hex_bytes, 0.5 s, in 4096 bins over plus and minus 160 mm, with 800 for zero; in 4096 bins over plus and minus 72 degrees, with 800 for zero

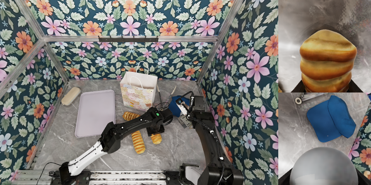R 289 723 403, 14 85 51, 80 -40 45, 90. L 101 870 363, 7 100 5, 97 -8 25, 56. Camera 893, 0 78 63, 100 0 0

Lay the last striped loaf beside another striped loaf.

8008008008008008007A57FF7FF8057FF802803D9E
